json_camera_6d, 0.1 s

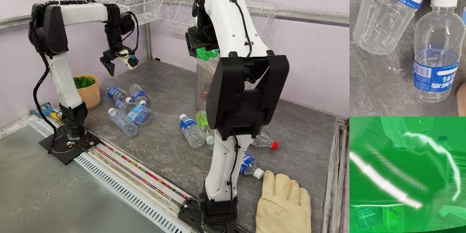R 100 -200 627, 13 23 96, 98 -19 -8, 70. L -247 -218 919, -3 69 72, -63 55 -55, 91. Camera 577, 0 -78 -63
{"right": {"position": [0.100, -0.200, 0.627], "rotation": [-0.169, -0.953, 0.250, 0.977, -0.195, -0.081], "gripper": 0.070}, "left": {"position": [-0.247, -0.218, 0.919], "rotation": [0.780, 0.465, -0.419, -0.625, 0.550, -0.554], "gripper": 0.091}}

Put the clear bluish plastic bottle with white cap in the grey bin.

{"right": {"position": [0.100, -0.229, 0.617], "rotation": [-0.170, -0.976, 0.134, 0.979, -0.183, -0.091], "gripper": 0.030}, "left": {"position": [-0.268, -0.194, 0.921], "rotation": [0.771, 0.480, -0.419, -0.628, 0.464, -0.625], "gripper": 0.092}}
